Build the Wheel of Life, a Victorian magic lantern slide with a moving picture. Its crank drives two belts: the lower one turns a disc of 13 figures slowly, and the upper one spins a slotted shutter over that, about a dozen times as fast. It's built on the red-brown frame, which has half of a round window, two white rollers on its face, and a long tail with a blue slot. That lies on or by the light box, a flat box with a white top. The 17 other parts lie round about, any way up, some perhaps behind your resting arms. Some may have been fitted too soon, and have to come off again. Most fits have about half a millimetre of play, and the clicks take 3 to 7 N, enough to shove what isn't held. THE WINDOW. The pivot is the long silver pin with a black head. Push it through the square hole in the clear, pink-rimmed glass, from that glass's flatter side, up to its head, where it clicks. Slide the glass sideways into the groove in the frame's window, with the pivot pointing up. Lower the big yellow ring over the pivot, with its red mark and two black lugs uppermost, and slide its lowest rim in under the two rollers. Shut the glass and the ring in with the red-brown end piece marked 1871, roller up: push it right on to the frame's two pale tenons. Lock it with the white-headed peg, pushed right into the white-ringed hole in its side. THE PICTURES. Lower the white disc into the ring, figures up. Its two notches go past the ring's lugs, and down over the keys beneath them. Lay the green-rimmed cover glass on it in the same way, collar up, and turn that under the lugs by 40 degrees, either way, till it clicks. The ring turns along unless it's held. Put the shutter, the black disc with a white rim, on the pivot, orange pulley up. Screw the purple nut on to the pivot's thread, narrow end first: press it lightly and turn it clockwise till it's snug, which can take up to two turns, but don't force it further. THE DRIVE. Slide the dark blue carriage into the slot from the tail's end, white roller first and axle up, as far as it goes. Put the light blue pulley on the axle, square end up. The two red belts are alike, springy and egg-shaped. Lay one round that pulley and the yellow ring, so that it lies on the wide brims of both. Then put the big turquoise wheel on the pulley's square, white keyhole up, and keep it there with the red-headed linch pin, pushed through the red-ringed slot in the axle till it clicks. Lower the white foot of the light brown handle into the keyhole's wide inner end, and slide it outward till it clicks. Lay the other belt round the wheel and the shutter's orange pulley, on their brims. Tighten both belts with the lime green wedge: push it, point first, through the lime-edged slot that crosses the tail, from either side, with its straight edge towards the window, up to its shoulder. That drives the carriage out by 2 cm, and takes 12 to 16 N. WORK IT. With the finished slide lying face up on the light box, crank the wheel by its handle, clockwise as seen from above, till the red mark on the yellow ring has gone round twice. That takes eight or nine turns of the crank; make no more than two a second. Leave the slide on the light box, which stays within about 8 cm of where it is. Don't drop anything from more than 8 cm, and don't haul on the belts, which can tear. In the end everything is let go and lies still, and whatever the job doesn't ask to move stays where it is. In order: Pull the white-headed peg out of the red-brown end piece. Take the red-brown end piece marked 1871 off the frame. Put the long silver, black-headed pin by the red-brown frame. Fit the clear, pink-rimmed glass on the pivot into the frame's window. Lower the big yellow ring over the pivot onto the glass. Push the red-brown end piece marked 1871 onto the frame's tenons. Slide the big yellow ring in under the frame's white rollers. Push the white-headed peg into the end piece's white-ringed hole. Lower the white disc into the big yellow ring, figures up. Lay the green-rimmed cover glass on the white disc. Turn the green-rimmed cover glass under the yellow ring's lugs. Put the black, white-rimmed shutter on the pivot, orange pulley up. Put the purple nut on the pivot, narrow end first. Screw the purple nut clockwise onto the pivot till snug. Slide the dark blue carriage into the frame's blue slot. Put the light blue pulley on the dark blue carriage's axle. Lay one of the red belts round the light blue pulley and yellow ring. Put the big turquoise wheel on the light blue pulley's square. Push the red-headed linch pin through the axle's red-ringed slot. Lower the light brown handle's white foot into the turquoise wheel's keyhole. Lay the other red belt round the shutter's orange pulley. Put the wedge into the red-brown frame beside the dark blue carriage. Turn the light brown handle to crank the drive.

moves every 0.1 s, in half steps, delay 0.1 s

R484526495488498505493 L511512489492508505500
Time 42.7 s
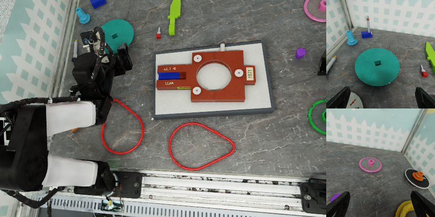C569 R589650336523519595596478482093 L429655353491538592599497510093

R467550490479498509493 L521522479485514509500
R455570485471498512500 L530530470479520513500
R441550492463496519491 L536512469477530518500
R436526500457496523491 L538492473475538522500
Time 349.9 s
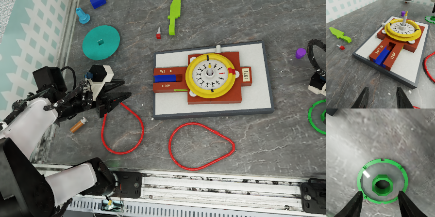C569 R579671297486598514567499574054 L446652318577546543548502412037

R502534496498504496500
R502534494496504498500
R502534494496504498500
R502532494
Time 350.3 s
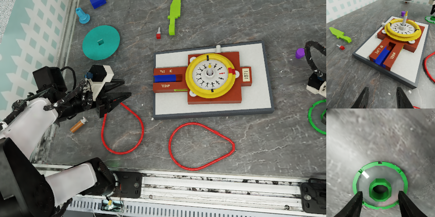C569 R579674298486598514567499574054 L446652318577546543548502412037

R501526492
R499520492
R501516492
R501516490494502498500
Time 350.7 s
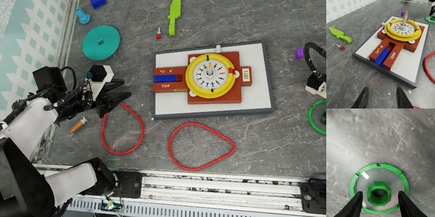C569 R579675298486598515567498574054 L445652318577546543548502412037

R501516488494502498500
R501516488494502498500
R501514490
R502510494
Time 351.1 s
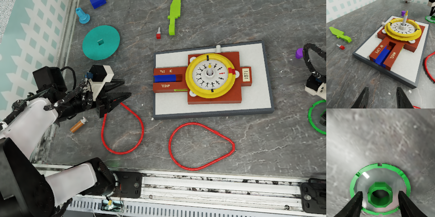C569 R579676297487598513568500574054 L445652318577547543548503412037

R502504498
hold
hold
hold
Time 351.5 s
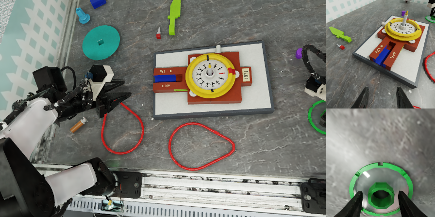C569 R579677297487598512568500573054 L445652318577547543548503412037

R500500498500500500460
R498500498500500500460
R498500500500500500464
R498500500500500500464
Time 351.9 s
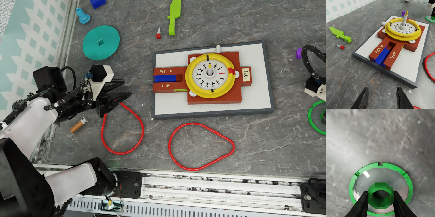C569 R579677297487598512568500573036 L445652318577547543548503412037

R500500500500500500464
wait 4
L510510493493506515500
L521522489486510531500
L533518488487518543500
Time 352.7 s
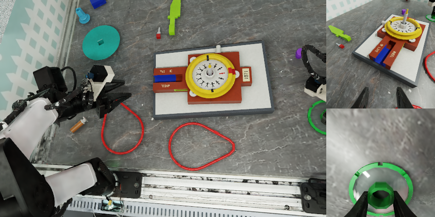C569 R579677297487598512568500573036 L447654317576552540545502411037

L536508496491520549500
L530498506497520550500
L529496508501518550500
L531496508503516548500
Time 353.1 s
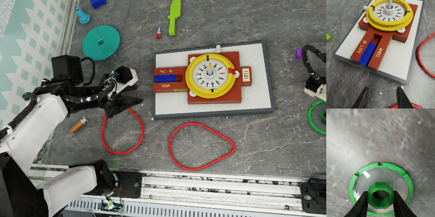C569 R579677297487598512568500573036 L456656314567570526529507405037

L531494510507516546500
L533492514513516545500
L533488518517514545500
L537488520521514543500
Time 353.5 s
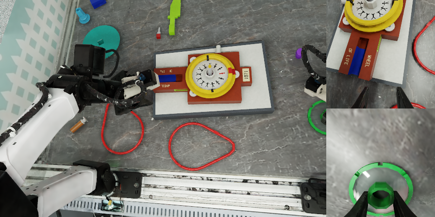C569 R579677297487598512568500573037 L464656312554582519512515402037

L540486523525512542500
L544488525529512540500
L550486527531510536500
L556484526536510532500
